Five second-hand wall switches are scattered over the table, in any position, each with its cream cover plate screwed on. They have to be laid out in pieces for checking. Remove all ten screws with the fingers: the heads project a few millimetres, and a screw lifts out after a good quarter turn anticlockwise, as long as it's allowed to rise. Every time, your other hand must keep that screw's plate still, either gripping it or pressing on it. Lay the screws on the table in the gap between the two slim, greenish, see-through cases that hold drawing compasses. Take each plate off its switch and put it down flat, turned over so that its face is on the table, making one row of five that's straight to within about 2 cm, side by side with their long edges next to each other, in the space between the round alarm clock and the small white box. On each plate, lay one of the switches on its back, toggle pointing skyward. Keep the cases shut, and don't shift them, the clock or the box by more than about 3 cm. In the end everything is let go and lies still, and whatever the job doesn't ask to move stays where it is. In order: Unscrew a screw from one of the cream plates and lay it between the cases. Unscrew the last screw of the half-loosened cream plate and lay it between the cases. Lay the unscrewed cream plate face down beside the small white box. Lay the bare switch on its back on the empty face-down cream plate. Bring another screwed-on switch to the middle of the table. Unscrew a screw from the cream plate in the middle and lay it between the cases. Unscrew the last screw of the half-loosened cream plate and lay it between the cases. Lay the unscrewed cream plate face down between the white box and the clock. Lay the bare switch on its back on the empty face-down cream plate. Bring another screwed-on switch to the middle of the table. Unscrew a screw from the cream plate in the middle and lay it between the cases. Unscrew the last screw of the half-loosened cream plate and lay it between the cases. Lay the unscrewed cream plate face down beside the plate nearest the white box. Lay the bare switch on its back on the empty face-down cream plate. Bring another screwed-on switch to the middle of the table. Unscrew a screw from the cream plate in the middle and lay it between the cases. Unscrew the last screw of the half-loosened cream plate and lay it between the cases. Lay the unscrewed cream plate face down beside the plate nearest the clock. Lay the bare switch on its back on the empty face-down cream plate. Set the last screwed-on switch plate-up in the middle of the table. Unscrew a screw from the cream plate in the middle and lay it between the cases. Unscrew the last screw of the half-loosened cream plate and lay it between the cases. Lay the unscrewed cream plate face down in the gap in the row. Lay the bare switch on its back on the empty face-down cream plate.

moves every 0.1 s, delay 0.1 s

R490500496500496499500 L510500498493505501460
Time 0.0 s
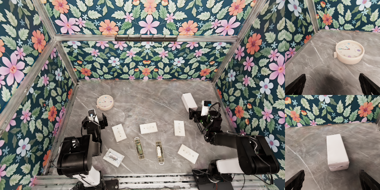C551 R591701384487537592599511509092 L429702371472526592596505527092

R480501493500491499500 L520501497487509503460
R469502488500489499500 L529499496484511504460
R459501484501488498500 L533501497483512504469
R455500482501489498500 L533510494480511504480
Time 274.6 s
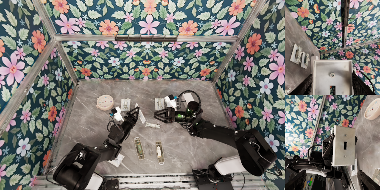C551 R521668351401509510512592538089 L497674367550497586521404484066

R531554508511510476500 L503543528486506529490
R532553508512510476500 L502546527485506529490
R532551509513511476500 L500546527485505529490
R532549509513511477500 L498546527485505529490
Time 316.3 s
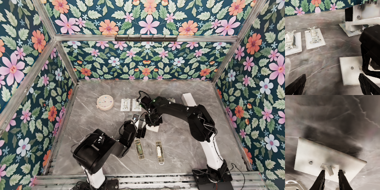C551 R520721362497600498600503502023 L498714366531543585594499466091

R507481507504534501500 L505498511504499497500
R507481507504527501500 L504495509504499497500
R507481507504533501500 L504497508504499497500
R507481507504540501500 L503498508503499497500
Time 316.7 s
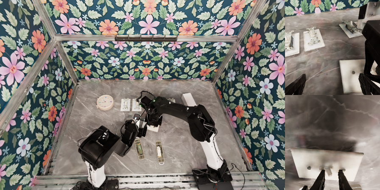C551 R520721362497600498596502472023 L499715368531542586594499467091

R507481507503544501500 L503499509503499498500
R507481507503554501500 L502497508503499498500
R507481507503562501500 L501495506503499498500
R506481507503549501500 L500494504502499498500
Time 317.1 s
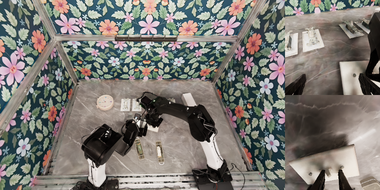C551 R520721362497600498573501432023 L500716369531541586594499467091

R506481507504531501500 L500495504
R506481507505516501500 L500496503
R507481507505509501500 L500496503
R507481507505505501500 L499498502
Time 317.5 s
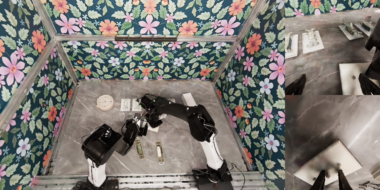C551 R520721362497600498555500416023 L500716369531540586594498467091

R507481507505503501500
R506482507505501500500
R505485506504500500500
R504493503
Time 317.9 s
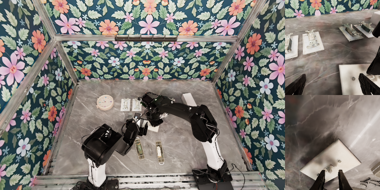C551 R521718363496600501551503414023 L501715370531539587594498467091

R503499500
R502501500
hold
hold
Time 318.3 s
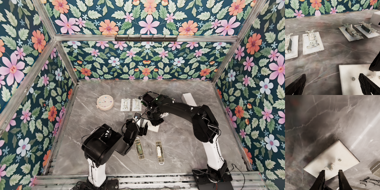C551 R521716364496600503551504414023 L501715370531539587594498467091

hold
hold
hold
R501501499500503500500 L503500503501504500500
R503500498500506501500 L506500506501508501500
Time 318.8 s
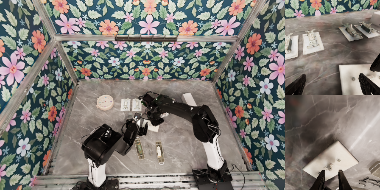C551 R522716364497600502551504414023 L501715370531539587594498467091

R505503496500509500500 L509500509501511501500
R508505495499512500500 L511499510501514502500
R505506497499510500500 L510499505501512502500
R503507499499507500500 L507500500500509502500
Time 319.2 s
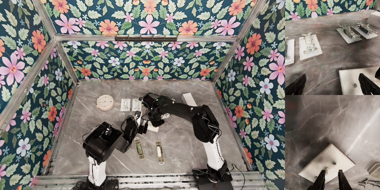C551 R524718362499600501546501411023 L502715373537538585592498461091

R501508500500505500500 L504506495498506502500
R501510499499503499500 L501510495496504503500
R501512498498503498500 L499514493494503504500
R501514497498502498500 L497519492493503505500
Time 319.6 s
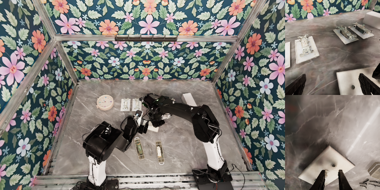C551 R524719362499600501544501410023 L503715373540539583590499457091

R501514498498502498500 L497516493494503505500
R502515497498502498500 L497516493494502505500
R502517497497502497500 L497516492493502505500
R502518497497502497500 L496516492493502505500
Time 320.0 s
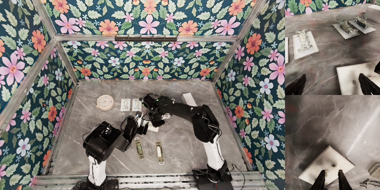C551 R524719362499600501544501410023 L503718372539544581590499457091

R502518497497502497500 L496515492493502504500
R502515497498502498500 L497514492494502504500
R501512497498502498500 L497514492494502504500
R501512498498502498500 L497515492494502504500
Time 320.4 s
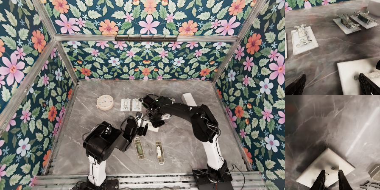C551 R524720362500600500543500410023 L502720371538547580590500457091

R502511497498502498500 L497514492494502504500
R501508498 L496514492494502504500
R500505498 L496514492494502504500
R500505498 L496514492494502504500
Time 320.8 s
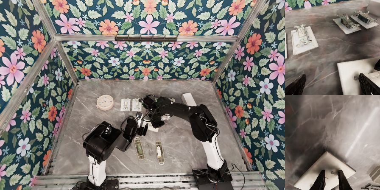C551 R525722362501600499542499409023 L502720371538547580590500457091

R500505498 L497514492494502504500
R500504498 L496514492494502504500
R500504498 L496514492494502504500
R500504499 L496513492495502504500
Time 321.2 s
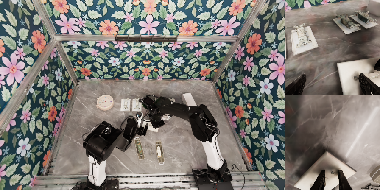C551 R525722362501600499541499409023 L502720371539547579590499456091

R500504499 L497512492496501504500
R501504499 L497511492496501504500
R500504498 L496511492496500503500
R500504498 L496511493496500503500
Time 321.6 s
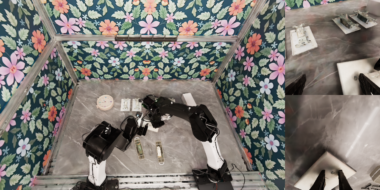C551 R525722362501600499541499409023 L502720371539547579590499456091

R500504498 L497511493496500503500
R501504499499500500485 L497511493496500503500
R501504499499500500485 L497511493496500503500
R502504497498499499486 L497511493496500503500
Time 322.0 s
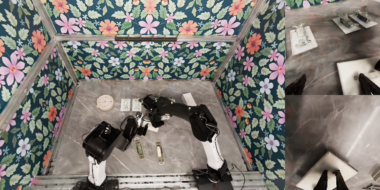C551 R525722363501600499541499409011 L502720371539548579590499456091

R501504498499499499494 L497511493496500503500
R500503499 L497511493496500503500
R500501500501499501500 L497511493496500503500
R500501500501477501500 L497511493496500503500
R500501500500455500496 L497511493496500503500
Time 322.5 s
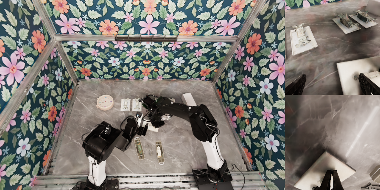C551 R525722362501600499542499409005 L502720371539548579590499456091

R500500500500436500496 L497511493496500503500
R500500500500425500496 L497511493496500503500
R499499500500420500496 L497511493496500503500
R499499500500418500496 L497511493496500503500
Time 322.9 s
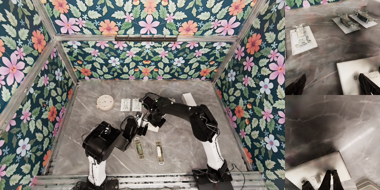C551 R525722362501600499588499452005 L502720371539548579590499456091

R499499500500417500496 L497511493496500503500
R499498500500416500496 L497511493496500503500
R499498500500416500496 L497511493496500503500
R499498500500415500496 L497511493496500503500
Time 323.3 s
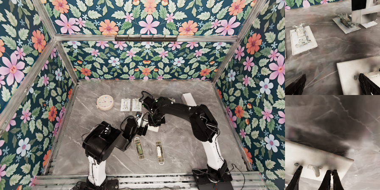C551 R525721362501600499597499526005 L502720371539548579590499456091

R500498500500437500496 L497511493496500503500
R500498499500459500496 L497511493496500503500
R500495499500477500496 L497511493496500503500
R499491500500487500496 L497511493496500503500
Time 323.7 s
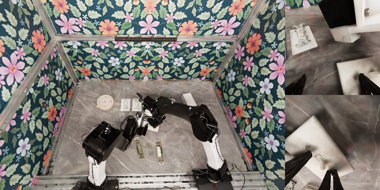C551 R525721362501600499575500566005 L502720371539548579590499456091

R499485501500492500496 L497511493496500503500
R498480501500495501496 L497511493496500503500
R498477501500496501496 L497511493496500503500
R498476502501497501496 L497511493496500503500
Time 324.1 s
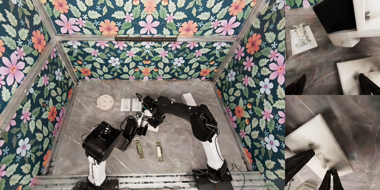C551 R525720362502600498571500570005 L502720371539548578590499456091

R498478502501497501496 L497511493496500503500
R498481502501497502496 L497511493496500503500
R498484501501497502496 L498506496499500502500
R498484502502497502496 L499502498501500501500
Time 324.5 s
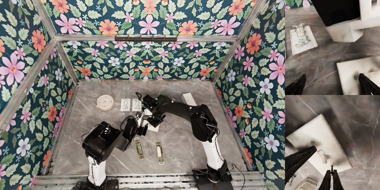C551 R525718362502600498571500571005 L502720371539548578590499456091

R497485501501497502496 L500498499502500500500
R498485501501497502496 L501496501503500499500
R498485501501498502496 L501493502504500498500
R498488501 L502492502505500498500
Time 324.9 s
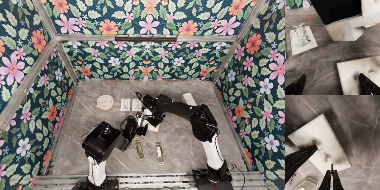C551 R525717362502600498570500572005 L502720371539548578589500455091

R498490501 L503489503506500497500
R497491502 L503487505507500496500
R497492502502500502496 L503487505506500496500
R497493503502500502496 L504487505506500496500
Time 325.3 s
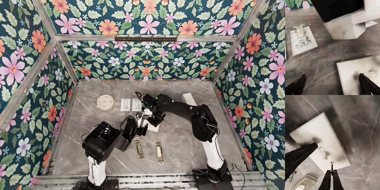C551 R525716362502600497569500573005 L502720371540547579589500455091

R498495502 L504488505506499496500
R499499501 L504488505506499496500
L503487505506499496500
L503488505506499496500
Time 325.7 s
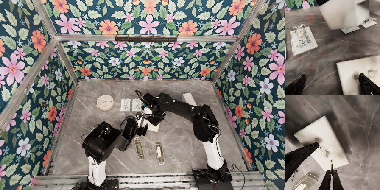C551 R525714363501600499569500573005 L502720371540547579589501455091

L503488505506499496500
L504488506505500496500
L503488506505499496500
L503488505504499497500
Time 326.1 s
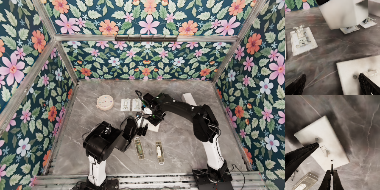C551 R525714363501600499569500573005 L502720371540546579589500455091

L503489505504500497500
L501490505503499497500
L501492504503499498500
L502494502
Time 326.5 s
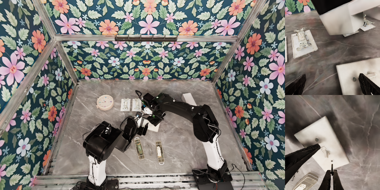C551 R525714363501600499569500573005 L503718372541543581589500455091

L501496502
L500497502
L500498501
L500498501
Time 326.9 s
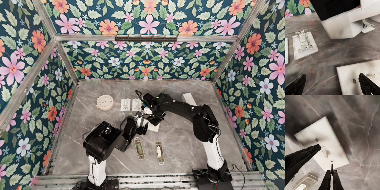C551 R525714363501600499569500573005 L503718372540542581590500455091

hold
L501498501
L501498501
L501498501
L501498501
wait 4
R499493494504504502496
R499486489507508504496
R502480477509510506496
R502474471511511508496
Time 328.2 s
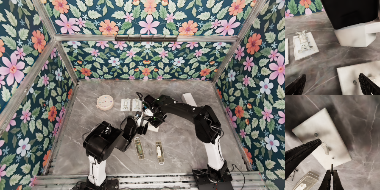C551 R527714358500600501572499570005 L503718372540542581590500456091

R504477469511511508496
R501485468510512508496 L500496500499501500500
R498494467510512507496 L500493500
R496498465510512507496 L501491500498502501500
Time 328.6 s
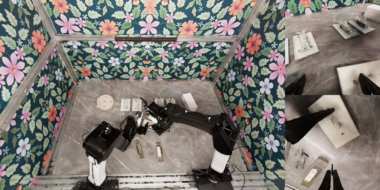C551 R530708346495599509576498565005 L503717372540542581590500456091

R485499467510513507496 L501493499495504505500
R476498471511514508496 L501497497491506508500
R468498474511514508496 L501500496488508511500
R477499485508512506496 L499506495490507510500
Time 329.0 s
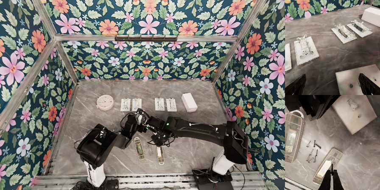C551 R526709332491598517580497559005 L504711373541545579589501454091

R481509490508513506496 L497511493487508512500
R482521492509515507496 L497514490485509514500
R483526492509514506496 L497510492485509513500
R484530494510514507496 L500505492485510515500
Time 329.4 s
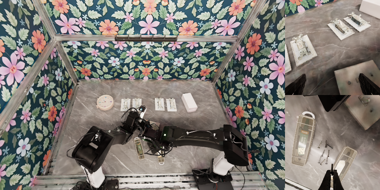C551 R521713324488596525586498551005 L505710373541557571584506447091

R486531503512515508496 L500507490482511517500
R490528507511513507496 L501509487480512519460
R490522508508509505496 L502511484478513520460
R490511508506506505496 L501517480476514521460
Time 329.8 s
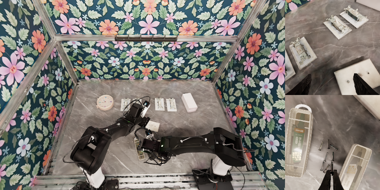C551 R519722323487594533591498542005 L507704375538569561579511439052

R492505507505504503496 L502524478474515522470
R495504505504503502496 L502531475473515523480
R497504504503502500496 L501532473472515523494
R498504503503502500496 L500530473473514523500
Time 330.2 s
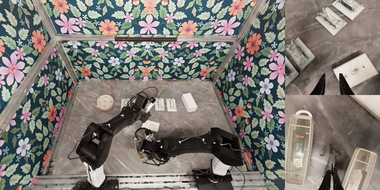C551 R518722324485593535592500540005 L511704375530585544569513428023

R499505503 L500528474473514523500
R499504502502501499514 L497529474474514523500
R500504502501501499512 L494531475474514523500
R500494501501500500509 L489533475475513523500
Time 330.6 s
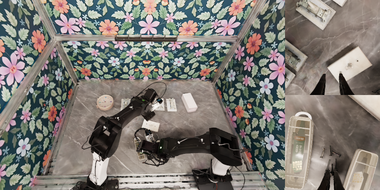C551 R517723325486592537592499539016 L515706373519595525557510418022

R499484501 L487533476476512522500
R504475512507500504500 L485533477481508517500
R508466523513500507500 L486531478485505512500
R508467524513500508500 L487526481488503509500
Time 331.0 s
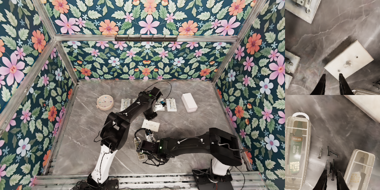C551 R519720326485590541592498539016 L514711371508599512549506413022

R511473532515499509500 L490522486491502506500
R512480539517499509500 L492522487492502505500
R509486531513498507500 L493520489492502505500
R505483532514498509500 L493520488492502505500
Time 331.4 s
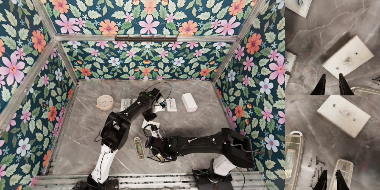C551 R524717334481584551593499537016 L514711371507599510548506413022

R501480535516497511500 L493520488492501505500
R506481538518497511540 L494517490494501504500
R507480542519497511540 L495511493496501503500
R502478541519497512540 L497505495
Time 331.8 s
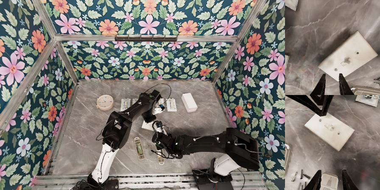C551 R530717345477575562593499536055 L512716368503600505547503412022

R500477540519496513537 L499502498
R497477537519496513527 L499501499
R495478535518496512509 L499501499
R492480532517495512500
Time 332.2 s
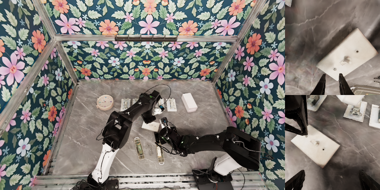C551 R534716354473565571593500536091 L512716368503600504547502412022

R492484529516495511500
R491486520512495509500
R488486517512494509500
R487486517512495509500
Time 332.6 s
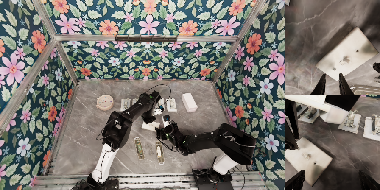C551 R535716362468553578593502537091 L512716368503600504547502412022

R489489513510495508500
R490490512509496507500
R489488511510496508500
R490489512510496507500
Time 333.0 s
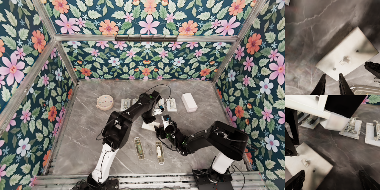C551 R534717365466548581593502537091 L512716368503600504547502412022

R491492511508496506500
R491491511506496505500
R490491510505496505500
R490490507504496504500
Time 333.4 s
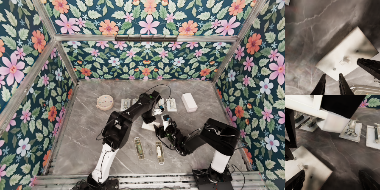C551 R534718367465543583593503538091 L512716368503600504547502412022

R490490506504496504500
R490488505503496504500
R490489505503497504500
R491489505503497504500
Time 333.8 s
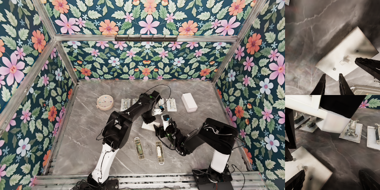C551 R534718367464543583592503538091 L512716368503600504547502412022

R491489505503497504500
R492490504503497503500
R494493503502498502500
R497497501
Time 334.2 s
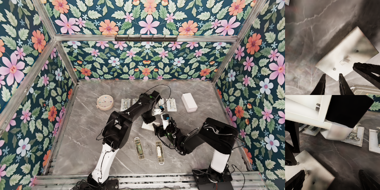C551 R532716368462540583592505540091 L512716368503600504547502412022

hold
hold
hold
hold
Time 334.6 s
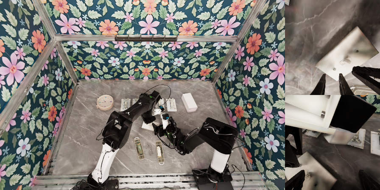C551 R531715369460539583591505541091 L512717368502600504547502412022

R502504500498501498500 L499503498499499500500
R502508501497501497500 L498506496
R504512499496501495500 L498510496498499501500
R507517497494501493500 L498511497498499502500
R509520494493501491500 L500510500498499501500
R510521493493501491500 L499513499497499502500
